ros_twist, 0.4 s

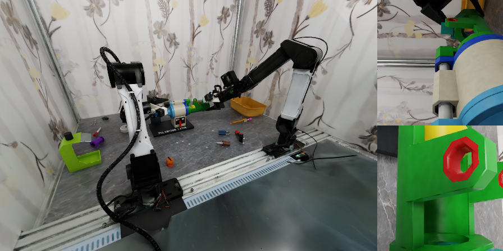R 388 -123 106, 63 52 -57, 68 -2 73, 56. L 397 117 152, 12 -99 0, -1 0 -100, 34. Camera -328 326 430, 80 -37 -48, -42 -91 0

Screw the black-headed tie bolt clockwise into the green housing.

right_twist: {linear: {x: 0.000, y: 0.000, z: 0.000}, angular: {x: 0.00, y: 0.00, z: -0.01}}
right_gripper: {position: 0.015}
left_twist: {linear: {x: -0.001, y: -0.001, z: 0.000}, angular: {x: -0.11, y: 1.61, z: -0.04}}
left_gripper: {position: 0.035}
